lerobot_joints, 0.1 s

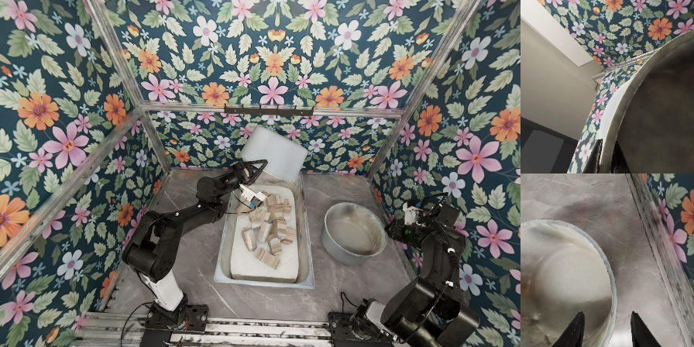R joints -39 71 58 -48 -21 -15, 269 -448 182, 56 -1 -83, -26 -95 -17, 39. L joints -21 98 58 80 43 90, 364 36 406, 27 -85 45, 60 -22 -77, 8. Camera -118 34 865, 69 2 -72, 4 -100 1
{"right_j1.pos": -39.3, "right_j2.pos": 70.5, "right_j3.pos": 58.3, "right_j4.pos": -47.9, "right_j5.pos": -21.0, "right_j6.pos": -15.1, "right_grip.pos": 42, "left_j1.pos": -20.6, "left_j2.pos": 98.1, "left_j3.pos": 58.4, "left_j4.pos": 79.7, "left_j5.pos": 42.5, "left_j6.pos": 90.3, "left_grip.pos": 9}

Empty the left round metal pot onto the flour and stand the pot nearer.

{"right_j1.pos": -39.3, "right_j2.pos": 70.5, "right_j3.pos": 58.3, "right_j4.pos": -47.9, "right_j5.pos": -21.0, "right_j6.pos": -15.1, "right_grip.pos": 43, "left_j1.pos": -20.5, "left_j2.pos": 99.3, "left_j3.pos": 54.4, "left_j4.pos": 77.3, "left_j5.pos": 36.7, "left_j6.pos": 91.6, "left_grip.pos": 0}
